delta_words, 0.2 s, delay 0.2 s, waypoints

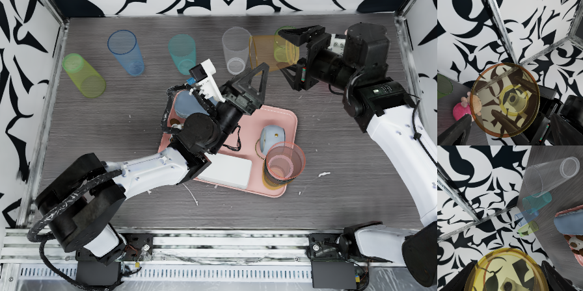R 121 578 404, -69 36 63, 6 89 -44, 69. L 57 581 354, 56 -23 79, 26 -86 -43, 88. Camera 873, -3 95 31, 100 3 0

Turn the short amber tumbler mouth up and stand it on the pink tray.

R left 15 down 11 near 19 tipnear 4 ccw 5 tipleft 1 close 6 L right 6 up 6 away 16 cw 2 tipright 1 close 1
